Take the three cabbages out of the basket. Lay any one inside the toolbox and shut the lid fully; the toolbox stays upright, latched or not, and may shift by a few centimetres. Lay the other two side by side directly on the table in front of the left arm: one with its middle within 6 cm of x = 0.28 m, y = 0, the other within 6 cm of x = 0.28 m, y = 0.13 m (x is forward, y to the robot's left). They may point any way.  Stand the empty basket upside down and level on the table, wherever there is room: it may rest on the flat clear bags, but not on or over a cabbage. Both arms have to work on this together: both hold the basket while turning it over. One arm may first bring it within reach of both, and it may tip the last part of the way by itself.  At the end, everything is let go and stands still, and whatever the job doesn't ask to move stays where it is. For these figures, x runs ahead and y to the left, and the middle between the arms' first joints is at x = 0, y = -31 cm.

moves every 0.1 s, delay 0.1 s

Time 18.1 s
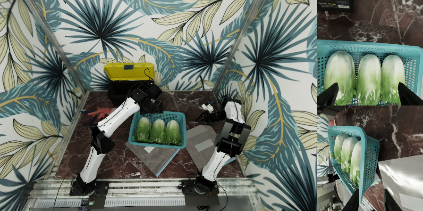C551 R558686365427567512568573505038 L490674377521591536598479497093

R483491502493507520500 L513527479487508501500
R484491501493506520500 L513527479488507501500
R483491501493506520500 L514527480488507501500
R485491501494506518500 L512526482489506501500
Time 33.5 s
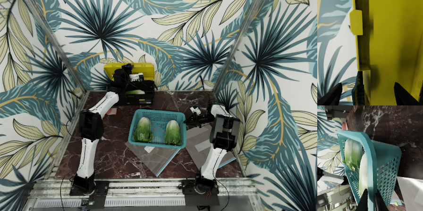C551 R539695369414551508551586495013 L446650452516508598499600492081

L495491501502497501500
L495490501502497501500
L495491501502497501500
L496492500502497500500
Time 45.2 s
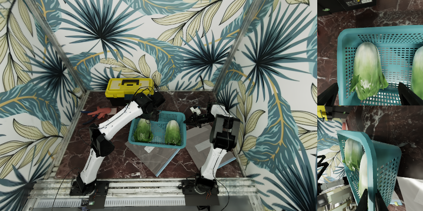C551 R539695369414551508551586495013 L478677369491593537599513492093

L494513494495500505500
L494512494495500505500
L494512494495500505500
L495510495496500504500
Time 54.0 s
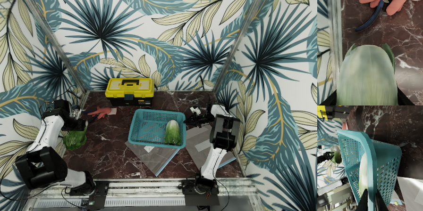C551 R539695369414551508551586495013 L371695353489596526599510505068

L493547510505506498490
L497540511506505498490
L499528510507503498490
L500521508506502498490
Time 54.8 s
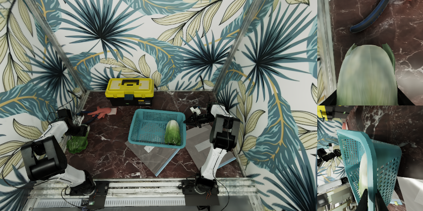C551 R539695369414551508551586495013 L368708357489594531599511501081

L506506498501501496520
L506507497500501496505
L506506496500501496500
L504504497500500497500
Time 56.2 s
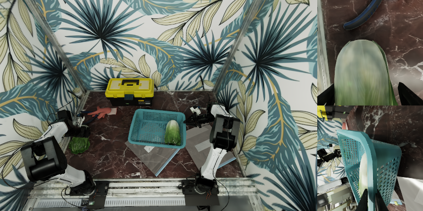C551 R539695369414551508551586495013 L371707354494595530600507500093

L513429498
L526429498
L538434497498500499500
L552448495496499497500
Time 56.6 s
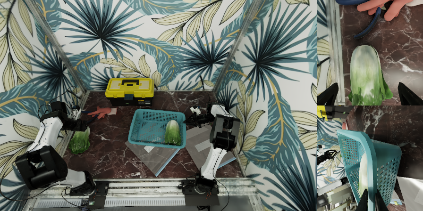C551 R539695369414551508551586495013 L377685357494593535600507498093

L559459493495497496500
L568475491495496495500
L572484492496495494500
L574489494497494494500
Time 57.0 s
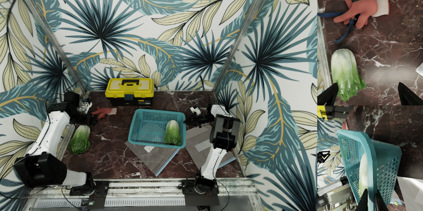C551 R539695369414551508551586495013 L401677358502595531600500492093

L573488497499492494500
L573488502500492494500
L572491505500491494500
L572494506499491494500
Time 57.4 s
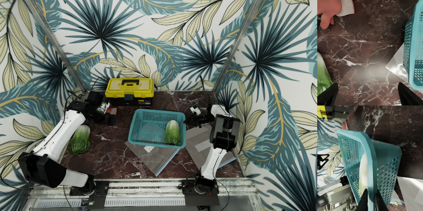C551 R539695369414551508551586495013 L431675357512595528599491489093

L573493507500492494500
L574491509501492494500
L576491510502493494500
L576492510502493493500
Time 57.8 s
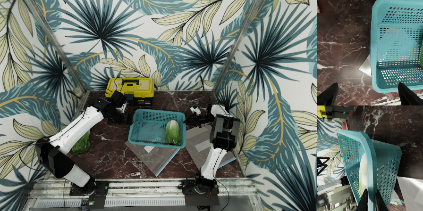C551 R539695369414551508551586495013 L454675357518595525598484490093

L576493510502493493500
L577497510502493493500
L578499510502494493500
L574505509502495493500
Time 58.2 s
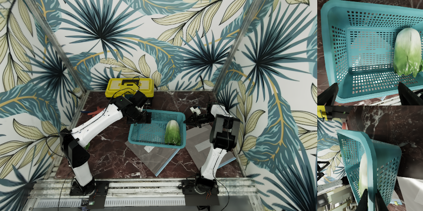C551 R539695369414551508551586495013 L481675359526594524597476490093

L570508509502495493500
L559508509502495494500
L553506509502496494500
L541503507503496496500
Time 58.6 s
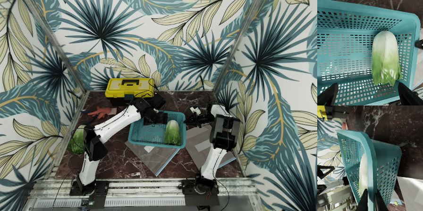C551 R539695369414551508551586495013 L502680361531592524595470491093

L533501505502497496500
L523500503502497498500
L515500502502497499500
L508501501
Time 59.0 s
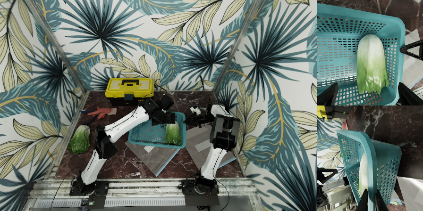C551 R539695369414551508551586495013 L511681362535590525594466492093

L504501500
L502500501
L502499502
L502500502
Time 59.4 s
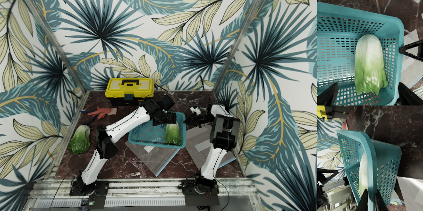C551 R539695369414551508551586495013 L511681362535590525594466493093

L502499502
hold
hold
hold
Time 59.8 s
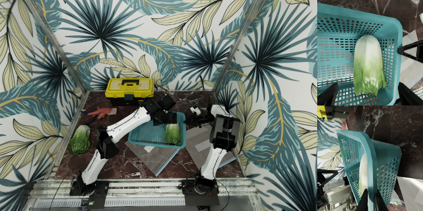C551 R539695369414551508551586495013 L512681362535590526594466493093

L499501501
hold
hold
hold
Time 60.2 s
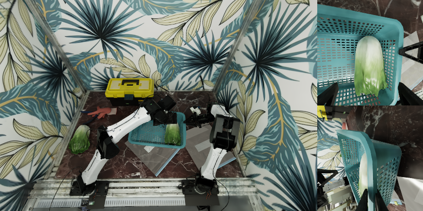C551 R539695369414551508551586495013 L511681362534590527594467494093

hold
L504511503500501501500
L508521506
L513533510500502502500
L516539513501503502500
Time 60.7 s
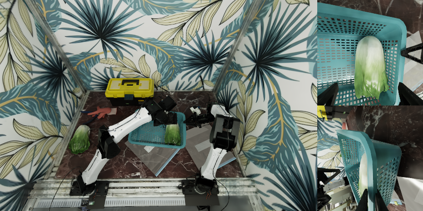C551 R539695369414551508551586495013 L513686363532591526595468494093

L515534512501503501500
L516530513502503500500
L517527515503502498500
L518527516504502497500
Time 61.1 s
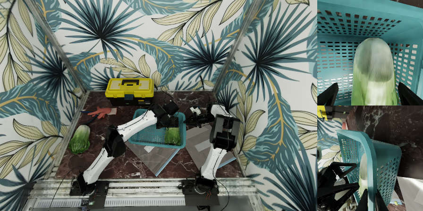C551 R539695369414551508551586495013 L516699366529592524596472494093

L518532516503502497500
L515528514503502498500
L513523513503502498500
L509510509503502498500
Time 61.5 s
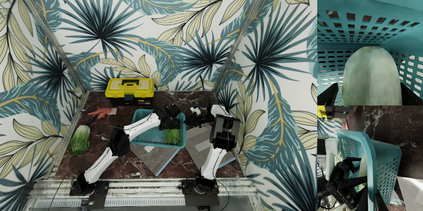C551 R539695369414551508551586495013 L521710369530592525595471493093

L506501507503501498500
L504496506502501498494
L503495505502501499494
L502496505502501499489
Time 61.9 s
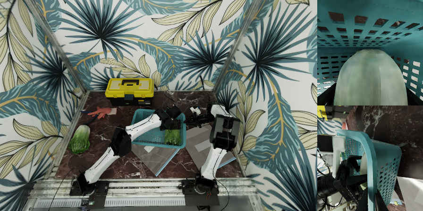C551 R539695369414551508551586495013 L522710370531591527595470492087

L500499502501501500489
L499500501500501500489
L500500501500501500489
L495486501501501499489
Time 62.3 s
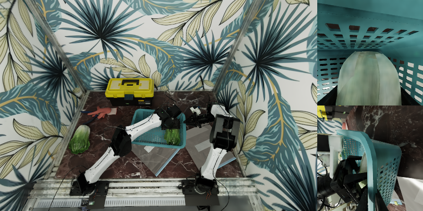C551 R539695369414551508551586495013 L522710370531591527595470492076

L491472501502501498489
L484451500503501496489
L478430501504500495494
L482432503504500493494
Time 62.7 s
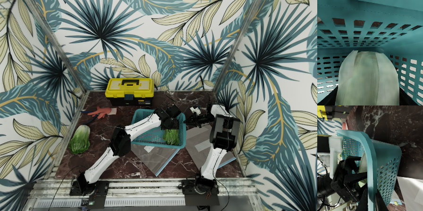C551 R539695369414551508551586495013 L519707370530592526595472490074

L481422504506500491494
L477420502506500491504
L470418498505500492500
L466415497505500491500
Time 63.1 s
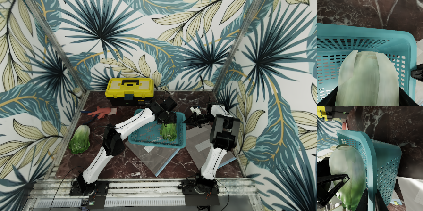C551 R539695369414551508551586495013 L512685372535588532593466489074

L468422496505501492500
L472432495504501492500
L483452494503502494500
L491467494502502495500
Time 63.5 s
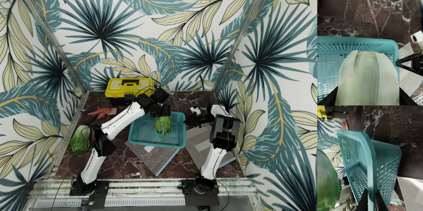C551 R539695369414551508551586495013 L505672373538585536592464489074

L497475495502502495500
L498475496502501495500
L499475496502501495500
L499474497502501495500
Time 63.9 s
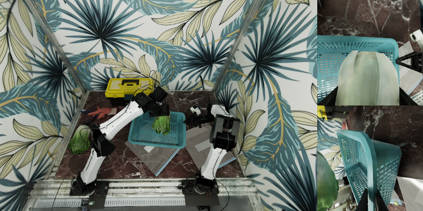C551 R539695369414551508551586495013 L504671372538586534592464488074

L499476498502500495500
L499481498502500496500
L498489499501500497500
L499496500
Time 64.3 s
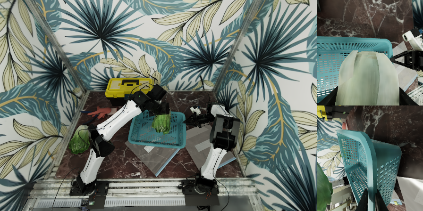C551 R539695369414551508551586495013 L504664371542583536591460487074

L500503501
L501508502
L502508501
L502507501
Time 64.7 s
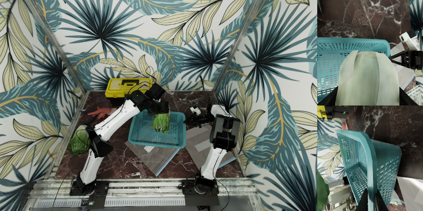C551 R539695369414551508551586495013 L503664371542583536591460487074

L502506502
L501505502
L501502501
L501502501
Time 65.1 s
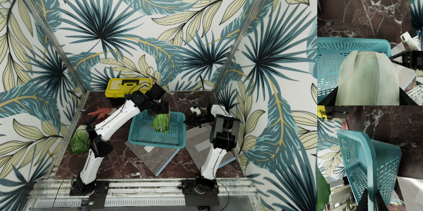C551 R539695369414551508551586495013 L504665371542583536591460487074

L501503501
L501503501
L490503499500499502490
L479504497
L454505493498498505490
L434493491500498504490
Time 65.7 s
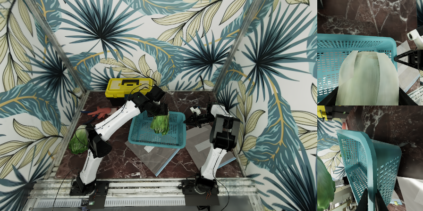C551 R539695369414551508551586495013 L495672369536588531593465491073

L423482491502498503490
L420481489503499503490
L422487488503500504490
L423497485501501506490
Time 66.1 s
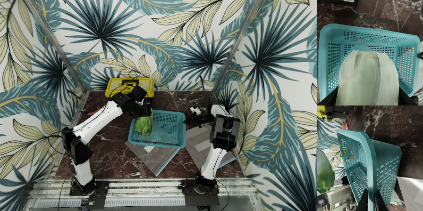C551 R539695369414551508551586495013 L468669367530589534595469497073

L423502484499502507490
L422502484498502508490
L422505482498503508490
L423509480497503508490
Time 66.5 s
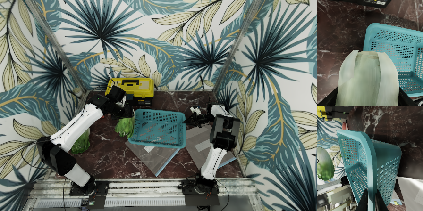C551 R539695369414551508551586495013 L444670365523591535597475501073

L426521479496504508490
L430529481496505507490
L434538483496506506490
L438540487498506504490
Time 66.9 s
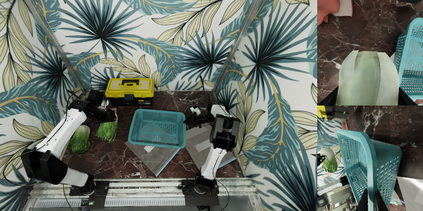C551 R539695369414551508551586495013 L418679360515594530598482507073

L449541492501507503490
L458542495502508502490
L475543499504508501490
L485544502504508500490
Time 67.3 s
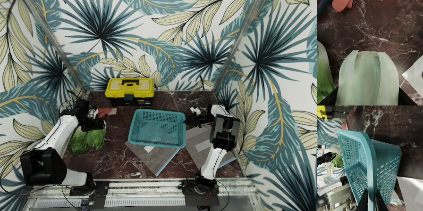C551 R539695369414551508551586495013 L401695356512596527599485507073

L495541505504507500490
L498536506503505500490
L500527506503504499490
L501520505502503499490
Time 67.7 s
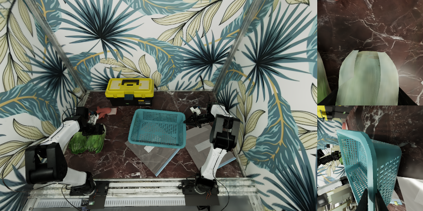C551 R539695369414551508551586495013 L399708356512595528599486503073

L502511503502502499490
L503506501
L503504498499502499518
L503503497498502499518
